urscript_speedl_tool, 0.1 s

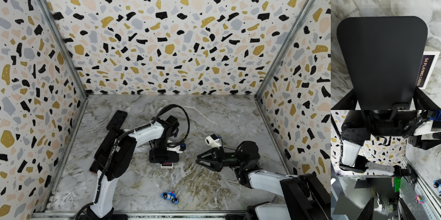R 149 691 333, -100 0 -1, 0 100 -2, 35. L -7 853 437, 1 100 -2, 2 -2 -100, 74. Camera 889, 1 76 65, 100 -1 0

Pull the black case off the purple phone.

speedl(in_tool([0.000, 0.000, 0.000, 0.00, 0.00, 0.00]), a=5) # right
rq_move(158) # right
speedl(in_tool([-0.003, -0.001, 0.002, 0.00, 0.00, 0.00]), a=5) # left
rq_move(63) # left
